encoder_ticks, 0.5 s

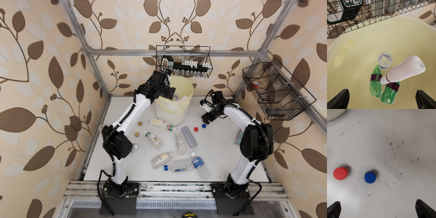R joints 8 106 86 -50 1 -30, 422 -245 125, 35 5 -94, 58 -79 18, 94. L joints -29 112 121 -45 -3 2, 482 50 327, 73 -34 -59, -46 -89 -6, 85. Camera -126 65 883, 63 0 -77, 1 -100 0
2138,3250,3024,1483,2056,1706,94,1723,3317,3423,1533,2013,2071,85

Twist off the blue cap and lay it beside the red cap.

2138,3250,3024,1483,2055,1706,94,1799,2818,2849,1770,2061,2055,94
